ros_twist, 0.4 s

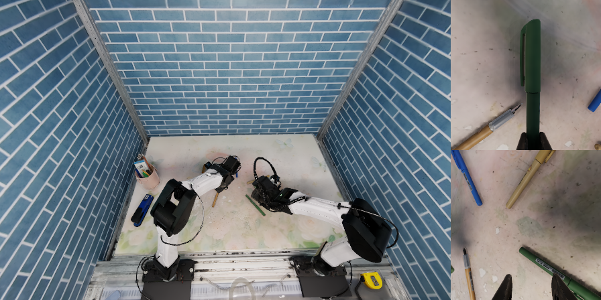R 295 -84 80, 55 18 -82, -44 -77 -46, 33. L 373 87 65, 42 3 -91, 60 -76 25, 10. Camera -107 86 906, 64 -2 -77, -3 -100 0

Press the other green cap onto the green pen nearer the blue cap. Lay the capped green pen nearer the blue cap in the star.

right_twist: {linear: {x: -0.002, y: -0.024, z: -0.010}, angular: {x: -0.64, y: 0.20, z: 0.22}}
right_gripper: {position: 0.028}
left_twist: {linear: {x: 0.063, y: -0.030, z: -0.027}, angular: {x: 0.28, y: 0.33, z: 0.87}}
left_gripper: {position: 0.000}
